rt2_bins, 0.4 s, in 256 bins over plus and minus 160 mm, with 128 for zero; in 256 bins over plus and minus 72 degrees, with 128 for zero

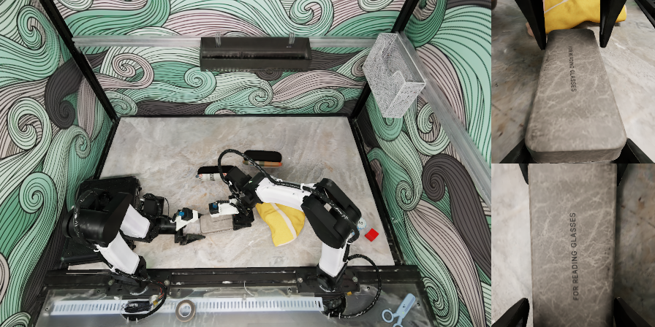R 208 0 40, -7 36 -93, 99 16 -1, 72. L 188 122 12, 13 -90 -41, -99 -14 0, 72. Camera -162 -30 933, 56 -1 -83, -2 -100 1

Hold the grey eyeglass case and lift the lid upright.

0 127 127 128 128 128 128 89 128 128 129 128 128 128 91
